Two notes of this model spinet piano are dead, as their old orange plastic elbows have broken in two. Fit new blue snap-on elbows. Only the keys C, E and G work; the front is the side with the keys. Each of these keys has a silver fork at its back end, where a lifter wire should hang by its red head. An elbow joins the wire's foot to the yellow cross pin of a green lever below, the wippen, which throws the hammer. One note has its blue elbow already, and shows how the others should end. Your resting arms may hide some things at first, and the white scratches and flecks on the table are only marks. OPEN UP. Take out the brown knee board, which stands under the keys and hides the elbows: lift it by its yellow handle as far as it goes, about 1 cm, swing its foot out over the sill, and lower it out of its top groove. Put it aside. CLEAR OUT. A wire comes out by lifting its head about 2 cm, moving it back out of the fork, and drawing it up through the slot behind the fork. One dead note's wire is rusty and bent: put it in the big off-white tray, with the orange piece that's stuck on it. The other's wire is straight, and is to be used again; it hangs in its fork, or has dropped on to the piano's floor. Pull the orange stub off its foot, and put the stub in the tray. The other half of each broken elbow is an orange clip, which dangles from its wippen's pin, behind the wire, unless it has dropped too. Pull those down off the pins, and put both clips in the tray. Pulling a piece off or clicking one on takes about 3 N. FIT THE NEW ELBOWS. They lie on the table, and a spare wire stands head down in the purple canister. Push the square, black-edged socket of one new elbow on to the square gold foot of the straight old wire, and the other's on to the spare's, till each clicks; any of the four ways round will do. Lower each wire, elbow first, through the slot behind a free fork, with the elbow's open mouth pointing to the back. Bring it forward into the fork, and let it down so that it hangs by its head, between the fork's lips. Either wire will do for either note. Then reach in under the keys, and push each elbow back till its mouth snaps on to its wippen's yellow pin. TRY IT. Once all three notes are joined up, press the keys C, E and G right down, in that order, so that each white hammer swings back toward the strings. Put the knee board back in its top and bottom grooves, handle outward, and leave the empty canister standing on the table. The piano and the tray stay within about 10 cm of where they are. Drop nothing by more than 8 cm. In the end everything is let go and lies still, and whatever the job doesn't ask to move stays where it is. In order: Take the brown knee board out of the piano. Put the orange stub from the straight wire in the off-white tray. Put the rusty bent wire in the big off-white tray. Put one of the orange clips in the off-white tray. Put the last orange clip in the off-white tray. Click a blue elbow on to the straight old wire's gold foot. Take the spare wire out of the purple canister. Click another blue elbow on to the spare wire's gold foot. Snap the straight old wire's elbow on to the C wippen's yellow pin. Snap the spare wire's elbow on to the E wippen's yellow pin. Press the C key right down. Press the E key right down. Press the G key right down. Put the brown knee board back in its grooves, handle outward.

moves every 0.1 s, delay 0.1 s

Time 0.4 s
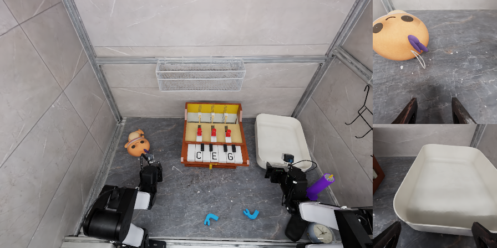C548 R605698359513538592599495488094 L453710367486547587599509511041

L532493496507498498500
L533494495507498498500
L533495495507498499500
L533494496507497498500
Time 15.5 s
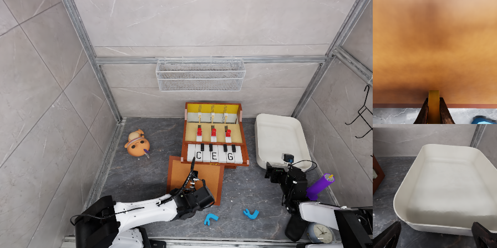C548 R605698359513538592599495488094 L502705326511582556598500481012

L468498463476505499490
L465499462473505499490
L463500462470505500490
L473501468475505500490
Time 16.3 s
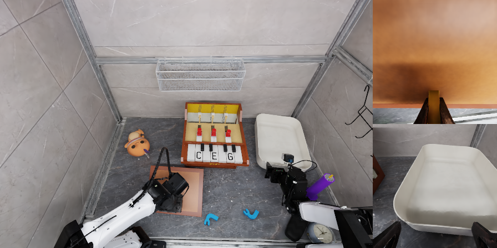C548 R605698359513538592599495488094 L480705315507598519599496488012

L483509497471502503490
L485509500473501502490
L492504497479502500490
L497505495484503498490
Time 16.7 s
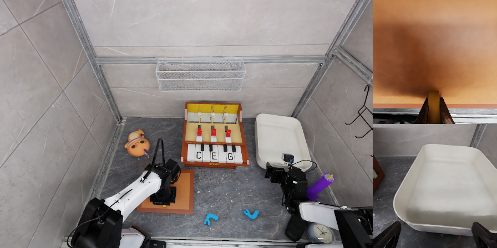C548 R605698359513538592599495488094 L472710319497600494600503493012

L500506493487502497490
L500508492488501497490
L501507494489499496490
L505505495492499495490
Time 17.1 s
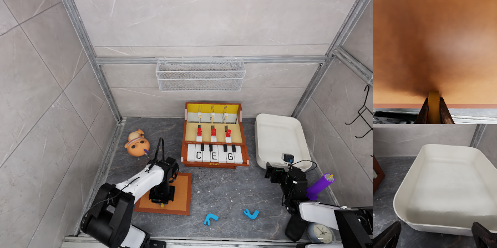C548 R605698359513538592599495488094 L469714319493598484599506491012

L507504494494499495490
L508504493495500494490
L507505491495500494490
L506507489494500495490
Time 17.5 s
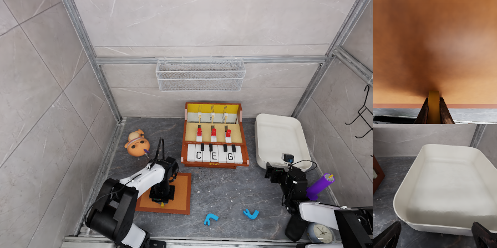C548 R605698359513538592599495488094 L469716321493598484599505491012

L505508487493499495490
L504507487493499496490
L503506487493499497490
L503505487493499497490
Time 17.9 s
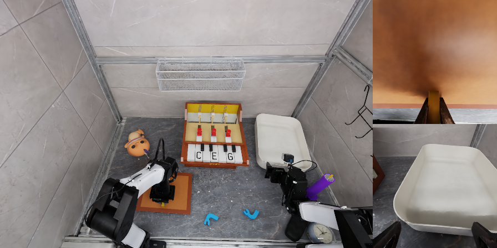C548 R605698359513538592599495488094 L470717321495599484600503491012

L502504488494499498490
L502504488494499498490
L502504488494498498490
L502503488494499498490
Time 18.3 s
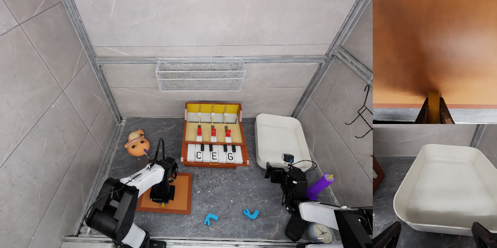C548 R605698359513538592599495488094 L470717321496599484600502491012

L501503489494499499490
L501502490495499499490
L500501492496499500490
L499500493
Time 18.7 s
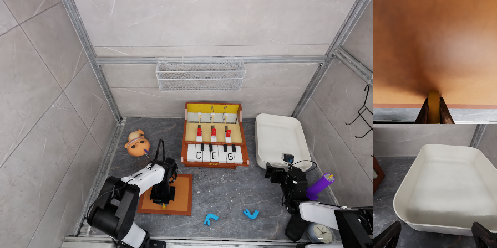C548 R605698359513538592599495488094 L471718319498598481600500492012

L498499494
R486499495502499500460 L498499494497500501525
R472499489504499500460 L498499494497500501525
R462498484506499500460 L499499494498500500519
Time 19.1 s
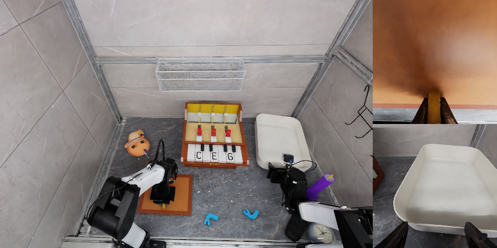C548 R603698358512538592599495489065 L470719319498598480600501492026

R474495488506501501479 L500497497
R479491493510504502489 L501482500
R476491496512504503500 L502468502
R466495495513503503500 L503455506503500498500
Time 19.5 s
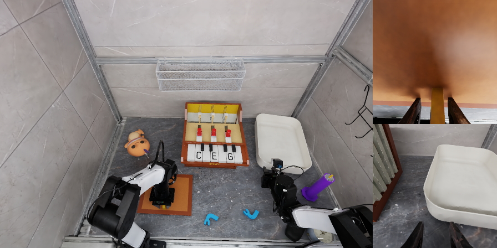C548 R591699354508534594600494494035 L469718317496597477600502492036

R476496496510503503500 L504461507504500497500
R479491499512505504500 L503467510506502496500
R476489500513506504500 L503471515507503495500
R467493499512505504500 L505468524511504494500
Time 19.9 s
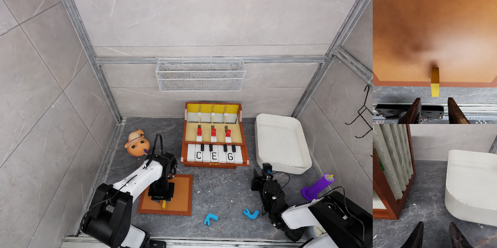C548 R580701353505527596600494496035 L470708319498598481600500492036

R474490501510504504500 L505472523511504494500
R476484505511505506500 L505474524512504493500
R472486504510505505500 L504475526513505493500
R465493504508505504500 L506472532516505491500
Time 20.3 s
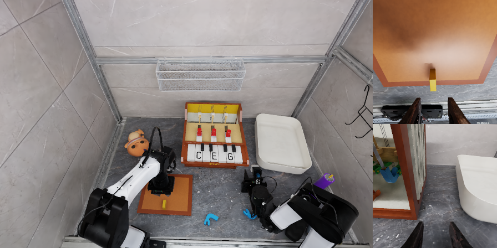C548 R569701352504520598600495497035 L471701325502599489599497489036

R472496501506504503500 L507476528514505492500
R475496502505505503500 L508475530515505492500
R473497502504505502500 L509474533517506491500
R464499502504504502500 L510470539519506489500
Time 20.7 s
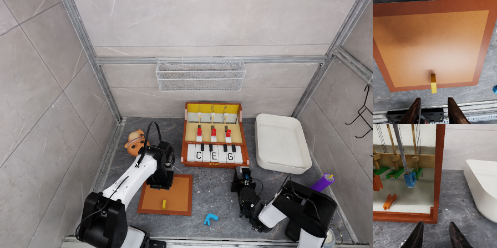C548 R557700353504515599600496497035 L471696331505600498599495486036

R471500500502503501500 L509473534517505490500
R474503500501504500500 L510472535518506490500
R473505501500504499500 L511470536519506490500
R464507502500504499500 L512466541521507489500
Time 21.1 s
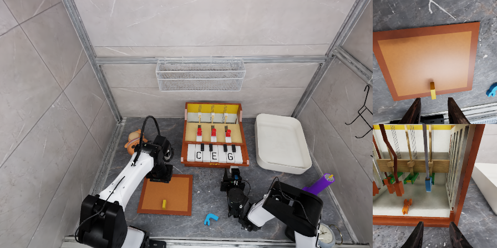C548 R546698354503511599600499497035 L472692338511599507598491482036

R471508500499503498500 L511469536519506490500
R472508499499503498500 L511468536520506490500
R472509500499503497500 L511467537520506490500
R463509501499503497500 L512462542522506489500
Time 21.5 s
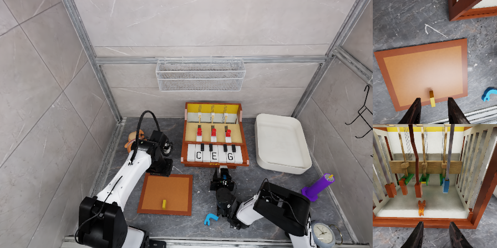C548 R534698354504509600600499497035 L474687344517597517597487477036

R471509499499502497500 L511465537520506490500
R471508501499502497500 L511465538521506490500
R471509504499503496500 L511465538521507490500
R462509507499503496500 L511460543523507489500
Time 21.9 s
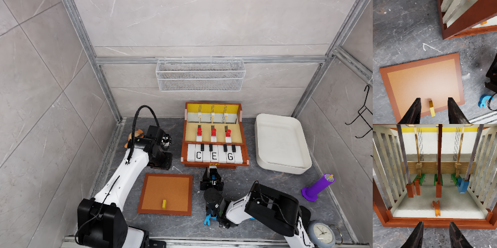C548 R523699355503508600600500497035 L475682351524593527595484473036

R471509503499502496500 L511464538521506491500
R483509514498502496500 L511464539521507490500
R493509528498502495500 L512463541522507490500
R492507538498502495500 L511459545523507489500
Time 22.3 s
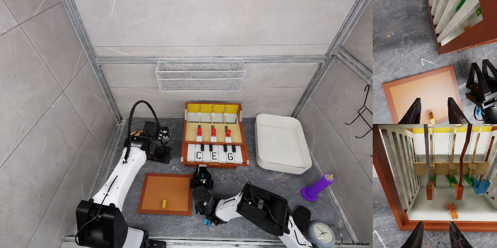C548 R513699358503507600600500497035 L476677358530588536593481468036

R496508530498501495500 L514454550526508489500
R497509515498500495500 L515450552529510488500
R496511502498499495500 L514454545526509490500
R494511499498498496500 L517451543528510489500
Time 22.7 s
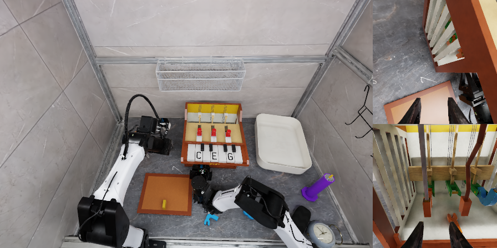C548 R513698367507507600600500493035 L478670368539579547590479462036

R494510499498498496500 L520447543530511489500
R495509499498498497500 L527445540533514489500
R495507499498499497500 L532444536534516490500
R497504499 L539449520533517493500
